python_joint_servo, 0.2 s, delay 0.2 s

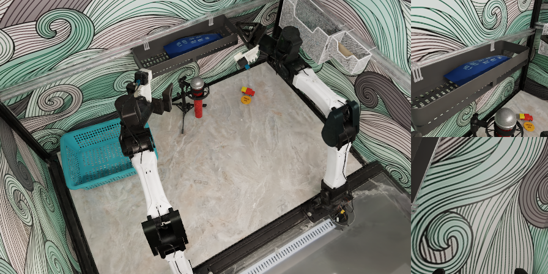R joints -1 111 107 14 -27 -112, 582 -232 458, 88 45 16, -33 34 88, 47. L joints -9 104 106 -5 38 1, 507 119 442, 67 -74 -3, -74 -67 1, 90. Camera -146 305 1189, 46 -25 -85, -49 -87 -1
right.servo_j([-0.012, 1.936, 1.867, 0.252, -0.474, -1.949])
right.gripper.move(0.047)
left.servo_j([-0.163, 1.817, 1.850, -0.082, 0.669, 0.017])
left.gripper.move(0.090)

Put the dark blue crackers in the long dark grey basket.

right.servo_j([-0.012, 1.925, 1.868, 0.249, -0.473, -1.944])
